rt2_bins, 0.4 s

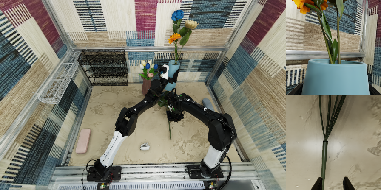R 297 -144 89, -1 -1 -100, 5 -100 1, 29. L 549 -139 348, 70 -57 43, -66 -75 8, 78. Camera -85 59 870, 62 0 -78, -2 -100 -2

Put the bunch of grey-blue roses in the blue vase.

0 133 132 119 142 142 124 175 128 128 129 128 128 128 150
